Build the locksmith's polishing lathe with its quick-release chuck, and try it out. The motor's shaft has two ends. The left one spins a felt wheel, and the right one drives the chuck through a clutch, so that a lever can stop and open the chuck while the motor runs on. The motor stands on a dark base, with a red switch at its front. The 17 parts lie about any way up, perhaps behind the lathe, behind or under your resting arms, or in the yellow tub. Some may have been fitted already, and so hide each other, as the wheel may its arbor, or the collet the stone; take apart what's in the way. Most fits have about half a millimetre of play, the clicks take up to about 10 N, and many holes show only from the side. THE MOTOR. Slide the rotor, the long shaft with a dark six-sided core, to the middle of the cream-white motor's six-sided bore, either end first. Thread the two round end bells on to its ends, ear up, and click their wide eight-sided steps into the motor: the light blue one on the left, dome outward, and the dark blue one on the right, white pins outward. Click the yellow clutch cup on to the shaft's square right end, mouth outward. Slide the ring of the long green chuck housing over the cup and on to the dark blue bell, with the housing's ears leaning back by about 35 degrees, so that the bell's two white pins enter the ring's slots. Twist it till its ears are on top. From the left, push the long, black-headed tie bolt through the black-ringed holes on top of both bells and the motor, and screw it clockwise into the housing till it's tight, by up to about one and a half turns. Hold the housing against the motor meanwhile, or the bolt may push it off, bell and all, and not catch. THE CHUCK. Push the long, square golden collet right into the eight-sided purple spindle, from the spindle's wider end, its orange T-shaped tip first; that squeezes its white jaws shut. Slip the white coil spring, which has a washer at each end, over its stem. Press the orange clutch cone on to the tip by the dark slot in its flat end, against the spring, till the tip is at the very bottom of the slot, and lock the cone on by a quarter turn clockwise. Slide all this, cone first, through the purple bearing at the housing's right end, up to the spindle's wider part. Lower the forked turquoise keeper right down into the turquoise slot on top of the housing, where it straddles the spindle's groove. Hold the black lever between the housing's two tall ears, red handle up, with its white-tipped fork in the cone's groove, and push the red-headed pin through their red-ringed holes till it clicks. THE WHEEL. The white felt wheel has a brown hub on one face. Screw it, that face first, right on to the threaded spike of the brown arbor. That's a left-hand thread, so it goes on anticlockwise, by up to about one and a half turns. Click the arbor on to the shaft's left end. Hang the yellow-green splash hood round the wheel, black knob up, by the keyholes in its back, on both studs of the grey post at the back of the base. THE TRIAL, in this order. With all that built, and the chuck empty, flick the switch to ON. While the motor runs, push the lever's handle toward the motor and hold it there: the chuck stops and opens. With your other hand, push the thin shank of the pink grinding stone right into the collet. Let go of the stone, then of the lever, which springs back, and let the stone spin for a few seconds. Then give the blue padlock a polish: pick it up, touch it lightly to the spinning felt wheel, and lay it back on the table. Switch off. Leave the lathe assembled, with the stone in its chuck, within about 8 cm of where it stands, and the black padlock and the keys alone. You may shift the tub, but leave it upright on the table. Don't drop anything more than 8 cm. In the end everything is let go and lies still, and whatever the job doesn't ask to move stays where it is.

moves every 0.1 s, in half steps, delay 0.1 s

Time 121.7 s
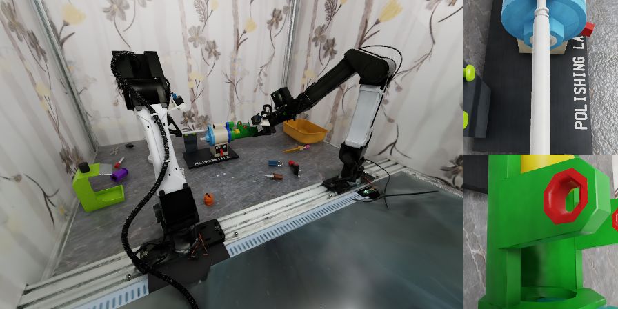C529 R525584459426558534473428564056 L450576425563572528542498409020

R469478466503482510490
R471478465503482510490
R471480465503482510490 L496500501
R471480465503480510490 L490500498
R471480465503480510490 L488500495
R471480465503482510490 L485500494499500498490
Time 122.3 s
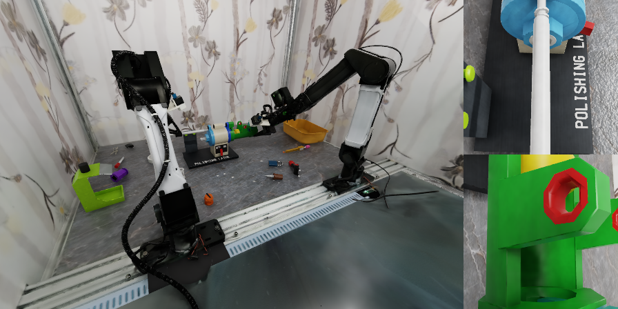C529 R525584459426558534473428564056 L450576425563572528541499409020

R471480465503482510490 L481500495
R471480465503482510490 L483498498
R471480465503480510490 L489498499
R471480465503480510490 L493498498
